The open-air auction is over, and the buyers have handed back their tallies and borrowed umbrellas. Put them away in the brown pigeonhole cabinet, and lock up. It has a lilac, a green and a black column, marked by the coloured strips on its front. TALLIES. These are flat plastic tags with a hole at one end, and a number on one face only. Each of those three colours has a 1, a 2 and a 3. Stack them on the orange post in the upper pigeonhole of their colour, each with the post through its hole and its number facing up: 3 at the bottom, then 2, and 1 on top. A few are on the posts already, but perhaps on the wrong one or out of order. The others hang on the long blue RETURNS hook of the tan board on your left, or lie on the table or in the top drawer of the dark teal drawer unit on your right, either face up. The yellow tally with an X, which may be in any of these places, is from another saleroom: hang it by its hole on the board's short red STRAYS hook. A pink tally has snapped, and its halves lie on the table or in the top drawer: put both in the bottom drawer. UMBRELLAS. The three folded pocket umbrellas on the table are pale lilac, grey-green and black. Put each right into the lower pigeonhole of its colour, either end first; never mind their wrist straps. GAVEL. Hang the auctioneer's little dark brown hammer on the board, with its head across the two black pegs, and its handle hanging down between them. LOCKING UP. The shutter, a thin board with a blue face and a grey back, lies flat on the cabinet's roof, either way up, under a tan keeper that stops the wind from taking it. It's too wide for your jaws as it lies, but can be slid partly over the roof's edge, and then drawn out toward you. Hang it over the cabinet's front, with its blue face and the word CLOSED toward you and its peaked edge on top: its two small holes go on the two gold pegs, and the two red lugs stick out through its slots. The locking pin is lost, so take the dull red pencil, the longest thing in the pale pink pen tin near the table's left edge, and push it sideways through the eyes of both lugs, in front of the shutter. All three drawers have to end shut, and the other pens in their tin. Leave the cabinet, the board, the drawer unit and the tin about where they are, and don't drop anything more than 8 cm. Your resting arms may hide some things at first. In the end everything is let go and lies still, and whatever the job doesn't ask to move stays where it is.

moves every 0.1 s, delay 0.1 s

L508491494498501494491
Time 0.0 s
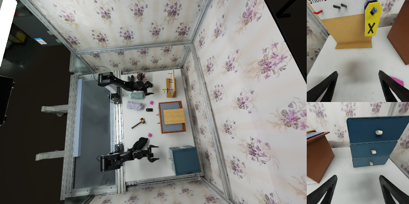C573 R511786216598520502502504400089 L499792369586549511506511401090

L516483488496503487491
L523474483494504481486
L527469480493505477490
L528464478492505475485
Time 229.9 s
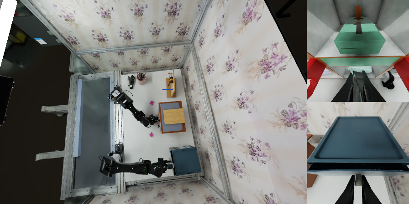C573 R530769200585552511512500401013 L516811293592539508509501400017

R450506494
R450507494501498502500
R452510497501498502500
R458511498501498503500
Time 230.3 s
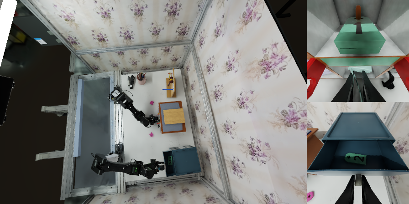C573 R518769198585551511513500401013 L516811293592539508509501400017

R464512500502497503500
R474511501502496504500
R477513502503496504500
R478515504503496504500
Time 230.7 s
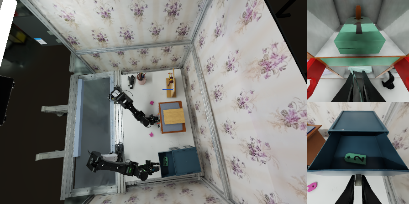C573 R510769196585551511513499401013 L516811293592539508509501400017

R477516505503496503500
R478517505503497504500
R479517506503497505500
R480518506503496506500
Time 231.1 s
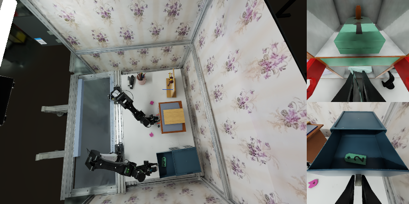C573 R506769195586549512514499401013 L516811293592539508509501400017

R480518506504496506500
R480521506504496506500
R482522507504497506500
R485522508504497506500
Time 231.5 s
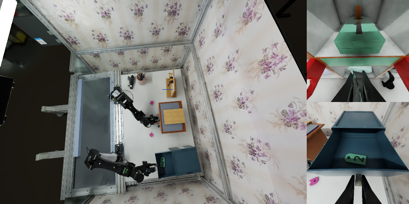C573 R503769195587549512514499401013 L516811293592539508509501400017

R487521508504497507500
R488521508504497507500
R488521508504497507500
R488522508504497507500
R488521508504497507500
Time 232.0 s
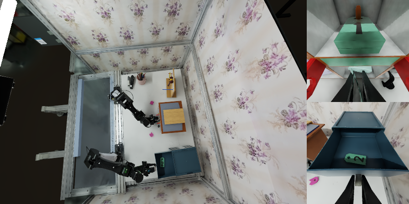C573 R503769195587548512514499401013 L516811293592539508509501400017

R490520507504498507500
R491519507504498507500
R493517507503498507500
R493516507503498507500
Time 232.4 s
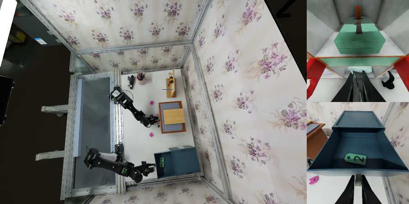C573 R502770194587548512515499401013 L516811293592539508509501400017

R493516507503498507500
R493516506503498507514 L488496499
R493516507503498507508 L477493498
R496511506504499505518 L469482498500500497507
